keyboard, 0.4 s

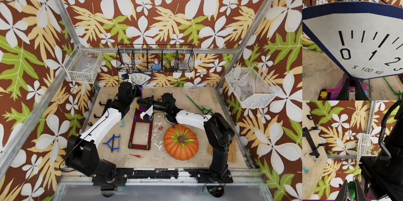R -74 607 478, -96 1 27, -1 -100 2, 11. L -91 565 570, 23 29 93, 91 -41 -9, 10. Camera 881, 0 78 63, 100 0 0

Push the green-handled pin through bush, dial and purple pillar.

R> w1 x11 L> x10
